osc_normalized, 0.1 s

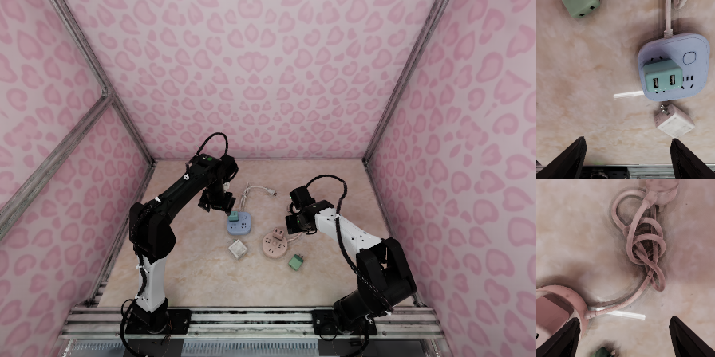R 312 -182 87, 34 5 -94, 17 -98 1, 77. L 344 133 143, -5 8 -100, -18 -98 -7, 77. Camera -114 -64 891, 64 1 -77, 0 -100 -1

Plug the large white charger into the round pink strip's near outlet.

[0.000, 0.000, 0.000, 0.000, 0.000, 0.000, -0.66, -0.033, -0.018, -0.005, 0.017, 0.008, -0.112, -0.66]
